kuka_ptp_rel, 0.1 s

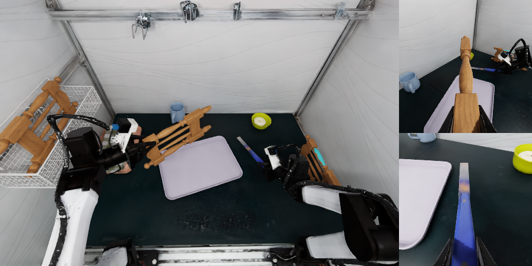R joints -1 85 25 26 -25 -13, 360 -240 72, 76 40 -51, 45 -89 -3, 26. L joints 11 60 57 -24 62 21, 296 214 331, 59 -78 -20, -79 -61 3, 26. Camera -58 59 795, 64 -1 -77, -2 -100 0

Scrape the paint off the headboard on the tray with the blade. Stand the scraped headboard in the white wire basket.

R: PTP_REL {A1 -0.07, A2 1.65, A3 -0.50, A4 1.98, A5 -0.09, A6 -0.06}
R: GRIP(15.8)
L: PTP_REL {A1 1.41, A2 -0.90, A3 1.95, A4 -2.34, A5 -0.81, A6 -0.42}
L: GRIP(15.9)
